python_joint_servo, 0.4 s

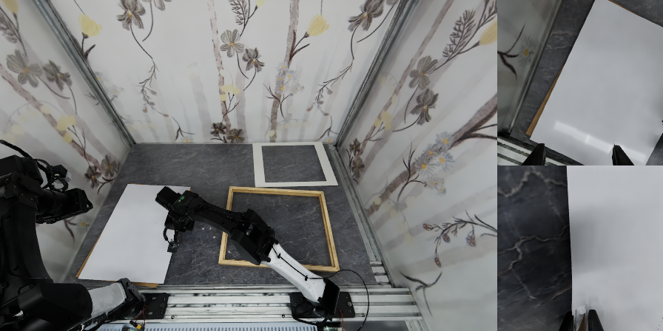R joints 60 150 136 -55 -9 -115, 261 220 16, 2 37 -93, 5 93 37, 9. L joints 35 74 84 -79 6 12, 227 449 248, 35 14 -93, 37 -93 0, 50. Camera -60 -60 803, 64 -1 -77, -1 -100 1
right.servo_j([1.050, 2.623, 2.371, -0.962, -0.165, -2.004])
right.gripper.move(0.009)
left.servo_j([0.615, 1.290, 1.466, -1.374, 0.107, 0.204])
left.gripper.move(0.050)

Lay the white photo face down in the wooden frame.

right.servo_j([1.055, 2.582, 2.409, -1.056, -0.155, -2.002])
right.gripper.move(0.000)
